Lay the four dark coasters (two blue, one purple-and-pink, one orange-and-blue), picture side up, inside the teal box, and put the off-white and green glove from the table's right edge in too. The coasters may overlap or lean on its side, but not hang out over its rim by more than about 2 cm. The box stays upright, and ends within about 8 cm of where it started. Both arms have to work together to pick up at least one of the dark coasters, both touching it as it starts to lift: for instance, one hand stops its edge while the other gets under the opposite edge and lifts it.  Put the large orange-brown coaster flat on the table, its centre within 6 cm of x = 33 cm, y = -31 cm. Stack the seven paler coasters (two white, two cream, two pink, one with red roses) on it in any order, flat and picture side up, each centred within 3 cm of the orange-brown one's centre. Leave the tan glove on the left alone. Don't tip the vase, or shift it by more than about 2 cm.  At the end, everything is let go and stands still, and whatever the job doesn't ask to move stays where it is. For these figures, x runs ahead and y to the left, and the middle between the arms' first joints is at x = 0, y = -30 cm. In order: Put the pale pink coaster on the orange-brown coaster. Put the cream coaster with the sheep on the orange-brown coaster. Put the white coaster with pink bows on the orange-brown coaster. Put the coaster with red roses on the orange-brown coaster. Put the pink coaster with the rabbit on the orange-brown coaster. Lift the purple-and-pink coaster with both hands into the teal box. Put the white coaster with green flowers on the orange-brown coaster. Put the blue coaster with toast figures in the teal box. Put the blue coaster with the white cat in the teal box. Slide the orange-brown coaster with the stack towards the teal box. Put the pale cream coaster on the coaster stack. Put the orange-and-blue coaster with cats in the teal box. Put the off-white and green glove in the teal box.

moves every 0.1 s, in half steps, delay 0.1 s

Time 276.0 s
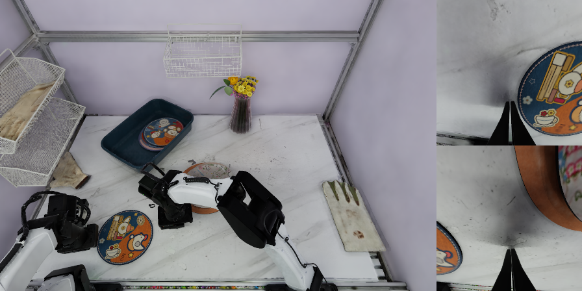C550 R464701338496600499599504516000 L397701325497597523599499516000

R503514505 L500512510506498501500
R503516505 L500512510
R506512505 L500510510
R506508505 L500506510
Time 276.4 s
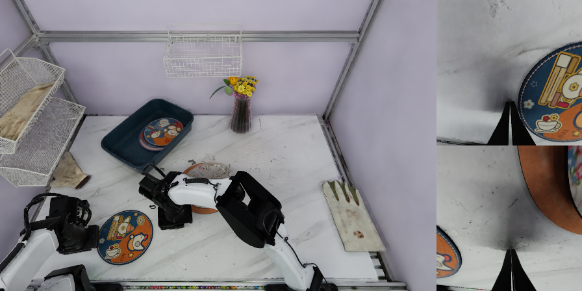C550 R464703338496600499599504516000 L396702325497597524599499517000

R505504504 L503506508
R505504504 L506506505
R505504504 L511506505
R506504505 L512506504
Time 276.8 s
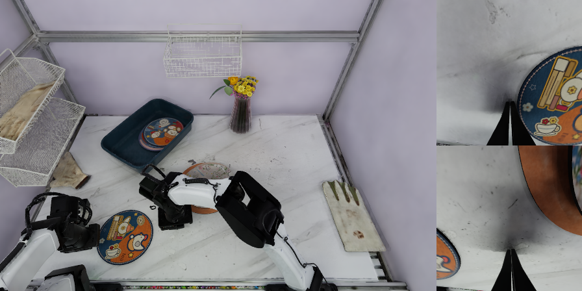C550 R464703338496600499599504516000 L397702326496597525599500517000

R504504502 L511506502
R503504500 L507506500
R503504500 L506506498
R503504500 L503506498
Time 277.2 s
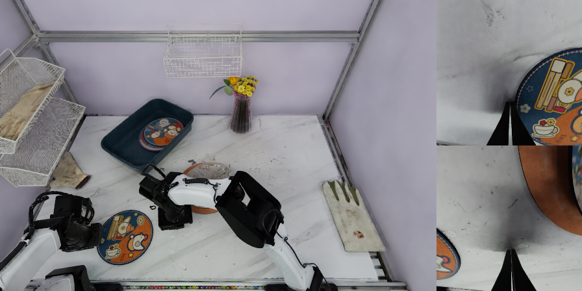C550 R464703338496600499599504516000 L398702327495597526598500517000

R503504500 L503506498
R504504499 L503506498
R504504499 L503506498
R504504499 L505506497
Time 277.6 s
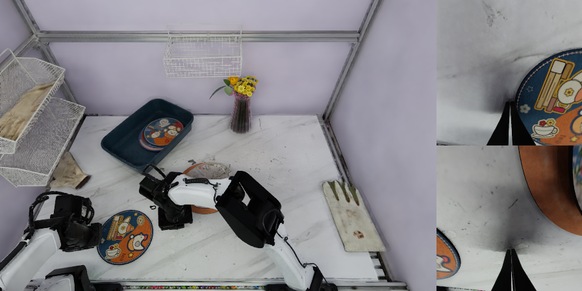C550 R464703338495600499599505517000 L398702327495596526598500518000

R504504499 L505506497
R504504499 L504506495
R504504499 L503506493
R504504499 L503506493
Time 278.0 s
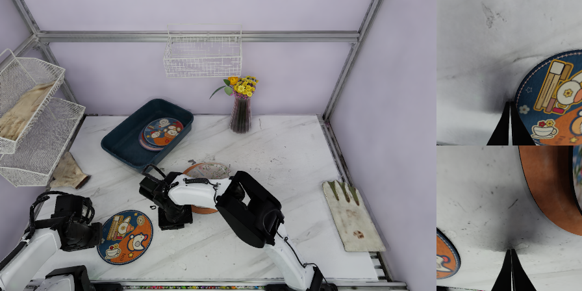C550 R464703338495600499598505517000 L398702328495596526598500518000

R504504499 L503506493
R504504499 L503502493
R504504499 L501498492
R504504499 L509498491
R504504499 L515498494
R504504499 L524500496
R504504499 L527500496
R504504499 L532498500
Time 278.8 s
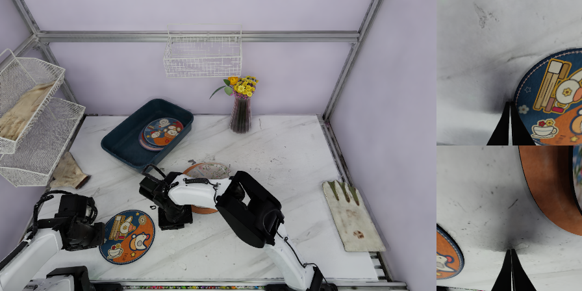C550 R464703338495600499598505517000 L401702328495596527599500515000

R504504499 L537500501
R504504499 L543500502
R504504499 L546500502498494497500
R504504499 L546500502498492497500
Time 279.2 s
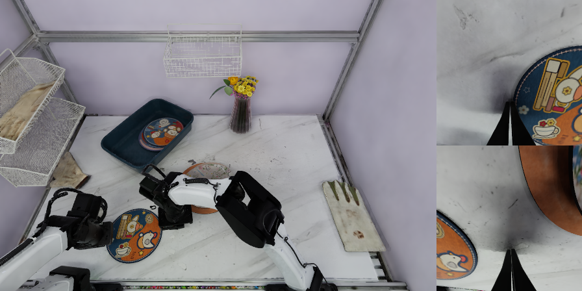C550 R464703338495600499598505517000 L407702329495596527599502513000

R504504499 L541500503498492497500
R504504499 L532500500498492497500
R504504499 L527500501498492497500
R504502499 L524500500498492497500
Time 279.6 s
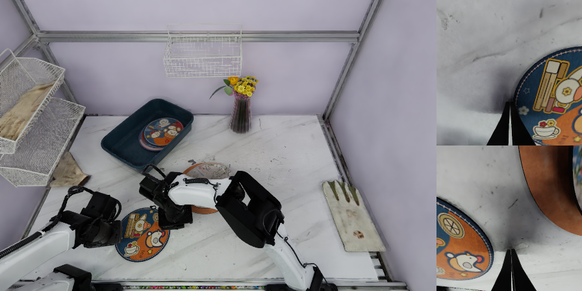C550 R464703338495600499598505517000 L413702330494596527599502515000

R504504499 L524500500497494495500
R504504499 L524500500497496495500
R504504499 L522500500497498495500
R504504499 L519500499497498495500
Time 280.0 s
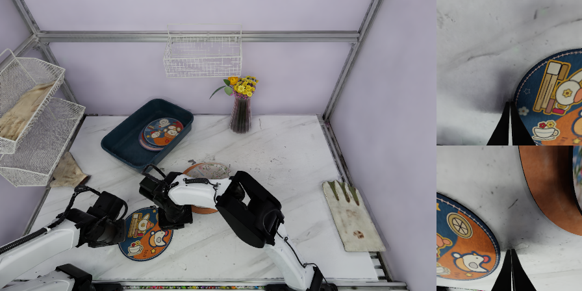C550 R464703338495600499598505517000 L415702330493596527599503517000

R504504499 L513500498498498494500
R504504499 L510500498498500494500
R504504499 L510502498498502494500
R504504499 L509506496497502495500
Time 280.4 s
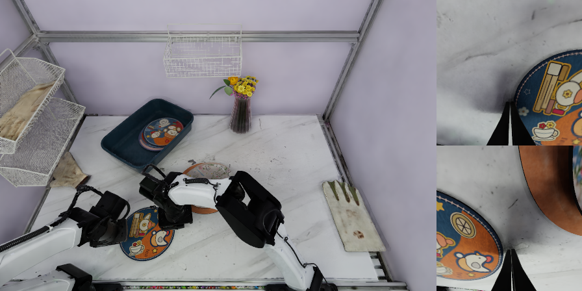C550 R464703338495600499598505517000 L416702330493596527598503518000

R504504499 L512510496497502495500
R504504499 L513510498498502494500
R504504499 L515508497
R504504499 L511508495
R504504499 L509510491
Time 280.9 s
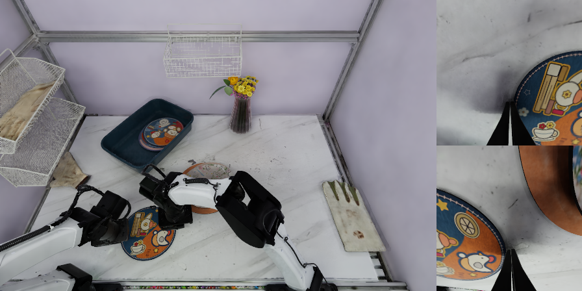C550 R464703338495600499598505517000 L417702331494596528598502517000

R504504499 L507510493495500496500
R504504499 L506510491495500496500
R504504499 L506510491495502496500
R504504499 L506510491495502496500
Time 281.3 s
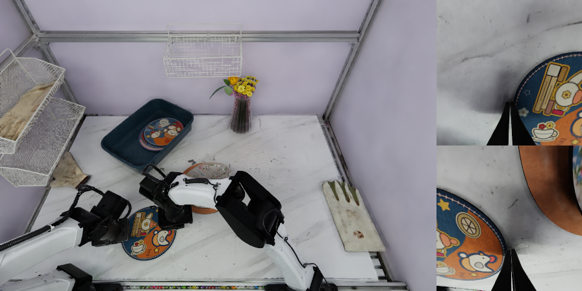C550 R464703338495600499598505517000 L417702331494596528598501518000

R504504499 L506510491495502496500
R504504499 L506510491495502496500
R504504499 L506510491495502496500
R504504499 L506510491495502496500
R504504499 L506508491495502496500
R504504499 L506508491495502496500
R504504499 L506510491495502496500
R503508500499500498514 L506510491495502496500
R502514499499500498506 L506510491495502496500
R500514500 L506510491495502496500
R494514499 L506510491495502496500
R492514499500498500505 L506510491495502496500
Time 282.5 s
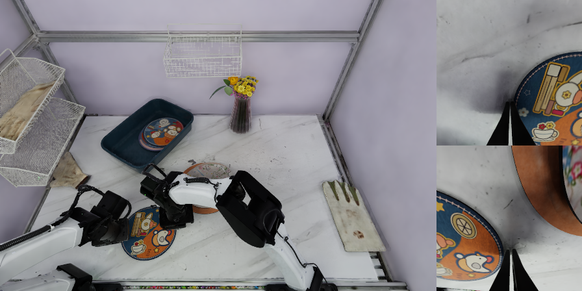C550 R465703339497600499599503516003 L417702331494596528598501518000

R489514498500498500508 L506508491495502496500
R489514498500500500507 L506510491495502496500
R492514499 L506510491495502496500
R493514500 L506510491495502496500
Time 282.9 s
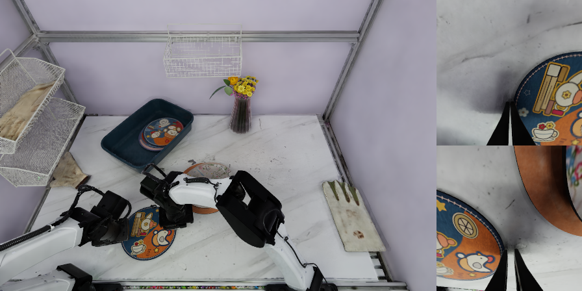C550 R465703339496600499599504516009 L417702331494596528598501518000

R492514499 L506510491495502496500
R492514499 L506508491495502496500
R492514499 L506510491495502496500
R492514499 L506510491495502496500
R492514499 L506510491495502496500
R492514499 L506510491495502496500
R492514499 L506508491495502496500
R492514499 L506510491495502496500
R492514499 L506510491495502496500
R492514499 L506510491495502496500
R492514499 L506510491495502496500
R483506500500500507500 L519500499498504490500
R473500499501498512500 L532490507500506483500
R474500501501500512500 L531490505500508483500
R474500501501500512500 L531490503497508482500
R474500501501500512500 L532488497495510482500
R474500501501500512500 L533486492492510479500
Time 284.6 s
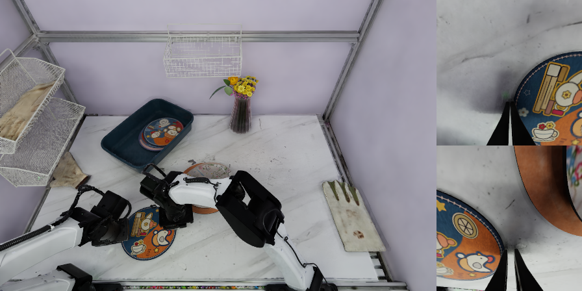C550 R465703339496600498599504516009 L417702331494596528598502517000

R474500501501500512500 L538474488491514470500
R474500501501500512500 L544464486493516461500
R474500501501500512500 L547450494500516451500
R474500501501500512500 L548436506507514444500
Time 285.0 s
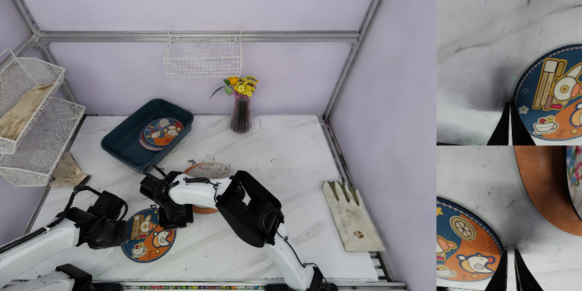C550 R464703339496600498599504516009 L419701327505598521599492515000

R474500501501500512500 L540430511512512443500
R478500500501500509500 L527430508512510448500
R486500500502500506500 L523432506513510449500
R493500497 L523432506515510448500
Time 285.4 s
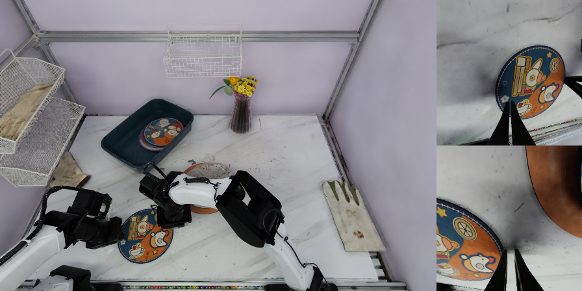C550 R461702339491600499598509517010 L422694327531592525592465516000

R498502497 L524432510516510450500
R502502496 L524430510519510450500
R502502496 L522432514522510451514
R502502496 L517434515525508451507
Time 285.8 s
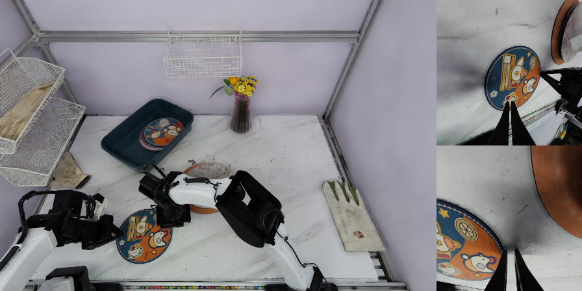C550 R461702339490600499598510517010 L424688327552581528580443517003

R502502496 L514440517527508455513
R502502496 L513444518527506455507
R505502497 L511452519526506457522
R507502495499500496500 L507460520525502456517
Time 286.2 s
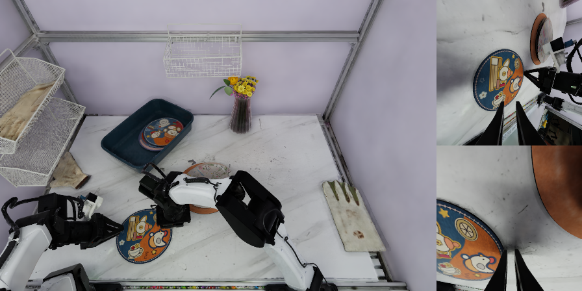C550 R461702339490599499598510517010 L424684329568565534565425514024

R509504496 L509464520525502456524
R511504495500500493500 L514468520527500455516
R514504495500500493500 L519470523527498455522
R517504496500500493500 L518470533528494456514
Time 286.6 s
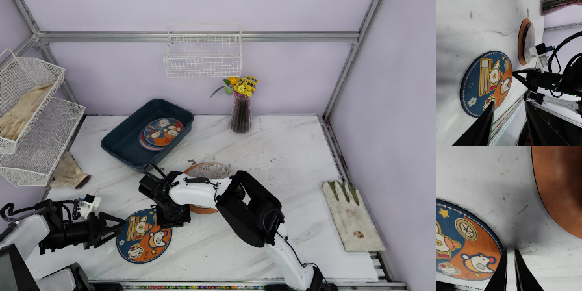C550 R461702339490599499598510517010 L426683330580547536545412514054

R518506495499500491500 L511462558530490455516
R521506495500500490500 L506454579531486454510
R523506494500500490500 L520454547525492456505
R523506494499500488500 L536458506517500459500
